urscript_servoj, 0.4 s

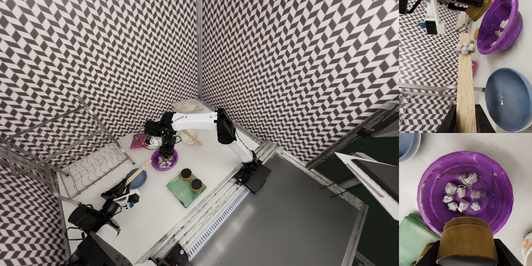R joints 38 127 119 -73 -2 -1, 370 -14 125, 10 11 -99, 62 -78 -3, 62. L joints 12 95 33 38 65 94, 368 230 137, 58 -80 -18, -37 -6 -93, 19. Camera -33 141 765, 45 -45 -77, -71 -71 0
servoj([0.6570, 2.2143, 2.0822, -1.2704, -0.0269, -0.0145]) # right
rq_move(89) # right
servoj([0.2124, 1.6584, 0.5703, 0.6680, 1.1321, 1.6360]) # left
rq_move(203) # left

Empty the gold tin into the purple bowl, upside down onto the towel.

servoj([0.7009, 2.1200, 1.9923, -1.3669, -0.0467, 0.0214]) # right
rq_move(197) # right
rq_move(255) # left
